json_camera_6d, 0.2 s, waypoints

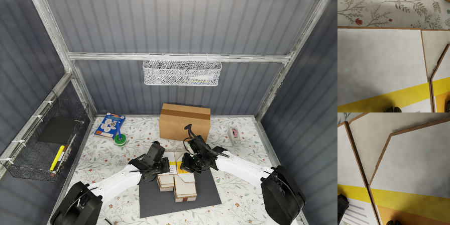R 68 273 846, -52 45 73, 82 51 27, 0. L -16 266 851, 40 22 89, 90 -27 -34, 0. Camera 902, 0 -69 -72
{"right": {"position": [0.068, 0.273, 0.846], "rotation": [0.247, -0.735, 0.631, 0.817, 0.509, 0.273], "gripper": 0.000}, "left": {"position": [-0.016, 0.266, 0.851], "rotation": [-0.162, -0.939, 0.304, 0.904, -0.265, -0.336], "gripper": 0.000}}

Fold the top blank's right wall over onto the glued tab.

{"right": {"position": [0.076, 0.278, 0.849], "rotation": [0.275, -0.736, 0.618, 0.833, 0.503, 0.228], "gripper": 0.000}, "left": {"position": [-0.022, 0.279, 0.853], "rotation": [-0.153, -0.927, 0.342, 0.915, -0.264, -0.306], "gripper": 0.000}}
